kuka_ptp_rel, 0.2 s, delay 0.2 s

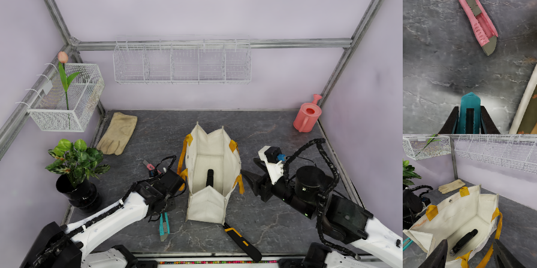R joints 52 45 48 -19 9 3, 214 -87 310, 73 63 -26, 65 -76 -2, 54. L joints -38 70 40 -45 -18 -50, 213 201 65, 37 9 -92, 25 -97 1, 24. Camera -115 59 866, 63 -1 -77, -1 -100 0

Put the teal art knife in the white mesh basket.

R: GRIP(54.0)
L: PTP_REL {A1 1.46, A2 -8.14, A3 4.52, A4 -3.23, A5 0.32, A6 -2.75}
L: GRIP(0.0)
